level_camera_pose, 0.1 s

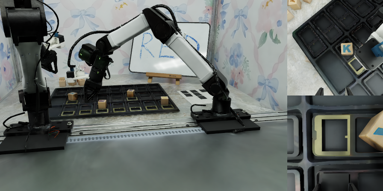R -240 350 986, -40 91 -7, -14 2 99, 33. L -363 218 959, 20 79 58, 85 15 -50, 27. Camera 373, 0 32 95, 100 0 0
R440588496460591493486502599033 L409555490520579558585515450027

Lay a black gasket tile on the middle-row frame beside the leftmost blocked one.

R440587497459591493486501599045
